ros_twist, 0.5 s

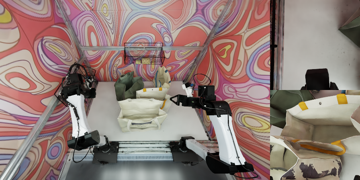R 234 -209 349, 57 54 -62, 24 -83 -50, 92. L 294 381 339, 53 4 -84, 2 -100 -3, 24. Camera -124 67 893, 63 1 -77, 0 -100 -1

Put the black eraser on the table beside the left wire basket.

right_twist: {linear: {x: 0.000, y: 0.000, z: 0.000}, angular: {x: 0.00, y: 0.00, z: 0.00}}
right_gripper: {position: 0.092}
left_twist: {linear: {x: -0.011, y: -0.039, z: -0.124}, angular: {x: -0.04, y: 0.07, z: 0.02}}
left_gripper: {position: 0.019}
